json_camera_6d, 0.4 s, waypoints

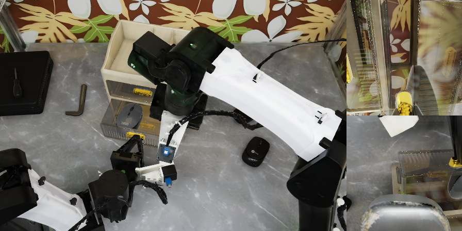R 5 8 661, -7 36 93, -97 -26 2, 55. L -91 61 744, 18 -75 63, -2 64 77, 12. Camera 779, 0 -57 -82
{"right": {"position": [0.005, 0.008, 0.661], "rotation": [-0.246, 0.899, -0.362, -0.966, -0.256, 0.022], "gripper": 0.055}, "left": {"position": [-0.091, 0.061, 0.744], "rotation": [0.982, 0.157, -0.100, -0.024, 0.639, 0.769], "gripper": 0.012}}

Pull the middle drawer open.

{"right": {"position": [0.005, 0.008, 0.661], "rotation": [-0.248, 0.898, -0.363, -0.966, -0.257, 0.025], "gripper": 0.050}, "left": {"position": [-0.101, 0.094, 0.721], "rotation": [0.986, 0.140, -0.092, -0.018, 0.634, 0.773], "gripper": 0.007}}
